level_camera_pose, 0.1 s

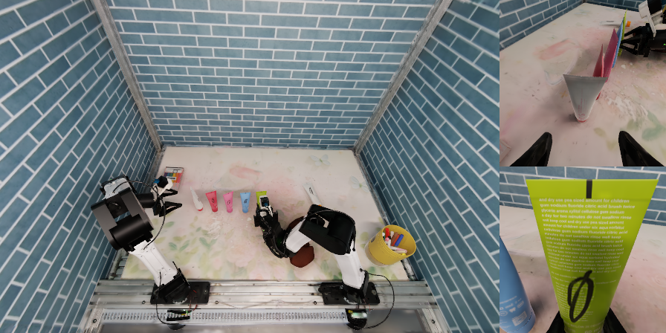R 79 837 481, -17 23 96, 98 -7 19, 30. L -273 750 452, 81 46 37, 44 -4 -90, 63. Camera 893, 2 77 64, 100 -3 0
R520709370483523596598493519030 L432687363581546537544496410063

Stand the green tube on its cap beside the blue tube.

R519704370483516597598497517024 L432687363581546537544495410063
